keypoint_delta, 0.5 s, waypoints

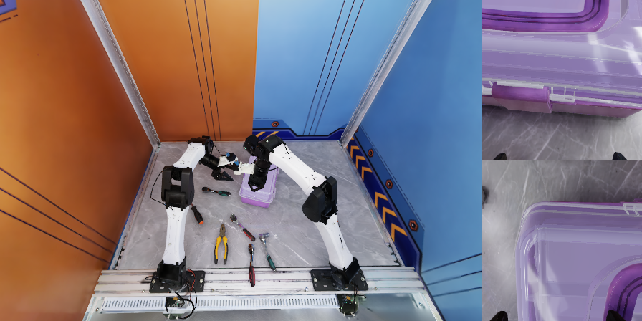R 61 726 489, -16 99 -1, 25 5 97, 63. L -47 768 576, 78 62 -12, -16 1 -99, 66. Camera 873, 0 76 65, 100 1 0

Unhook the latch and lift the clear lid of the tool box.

R499501502495499468510503527 L497500506502499505500499496
